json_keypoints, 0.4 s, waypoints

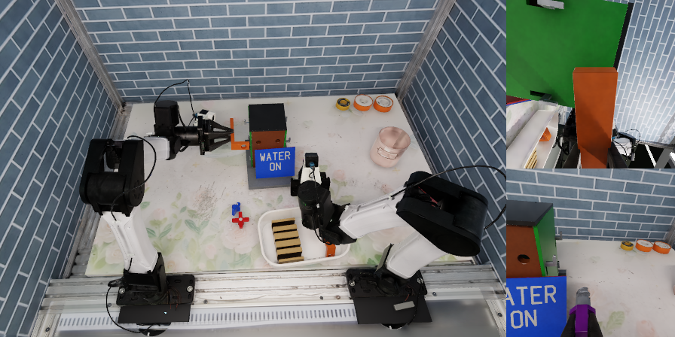R 301 -120 152, 99 -7 -13, -5 -100 8, 8. L 392 104 191, 7 -99 -9, 17 -8 98, 23. Camera -179 35 836, 57 0 -82, -3 -100 -2
{"right": {"points": [182.0, -112.1, 167.7, 301.5, -105.8, 150.7, 299.9, -134.0, 153.1]}, "left": {"points": [384.4, 223.1, 201.3, 395.9, 102.2, 211.8, 388.7, 105.5, 169.8]}}

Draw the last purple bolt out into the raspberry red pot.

{"right": {"points": [164.7, -231.5, 189.9, 272.1, -246.6, 137.5, 270.2, -265.9, 143.2]}, "left": {"points": [313.2, 206.2, 233.2, 317.5, 95.4, 186.4, 308.4, 103.5, 170.6]}}
